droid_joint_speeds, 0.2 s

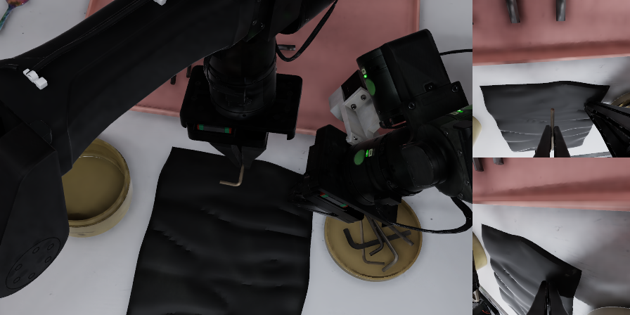R joints 24 101 51 -17 -27 41, 293 -85 18, 11 57 -81, -15 -80 -58, 0. L joints -42 144 135 -87 9 -32, 319 -26 58, -18 -5 -98, -17 -98 8, 2. Camera 3 1 701, 44 -3 -90, -1 -100 3

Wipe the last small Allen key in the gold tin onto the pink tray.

[-0.01, 0.00, 0.00, -0.01, 0.00, -0.01, 1.00, 0.00, -0.01, -0.01, 0.01, 0.01, 0.01, 1.00]
